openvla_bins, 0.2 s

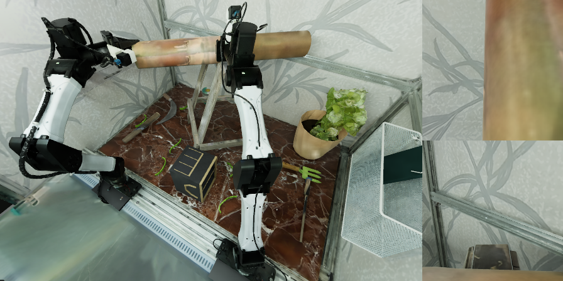R 53 -347 627, -16 -78 61, 99 -13 10, 20. L -258 -331 633, 79 -46 40, 2 68 73, 12. Camera 782, 0 -62 -78

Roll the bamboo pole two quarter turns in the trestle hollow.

128 133 127 122 129 127 55 129 133 124 159 123 131 0
